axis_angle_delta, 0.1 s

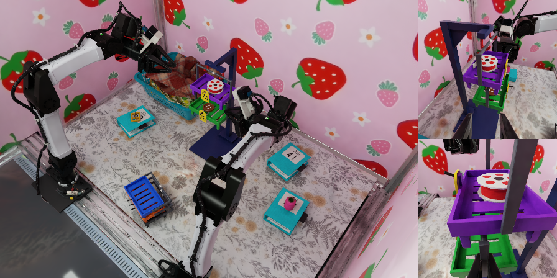R 431 -90 288, 5 98 -20, 100 -5 0, 7. L 404 140 368, 30 -93 -21, -95 -31 1, 30. Camera -173 -534 1025, 49 43 -76, 65 -76 -1

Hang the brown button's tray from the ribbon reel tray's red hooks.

right position: 0.1 0.0 0.1; rotation: 0.38 0.19 0.90 0.1; gripper: 0.0
left position: 0.0 0.0 0.0; rotation: 0.28 -0.92 -0.28 0.1; gripper: 3.0
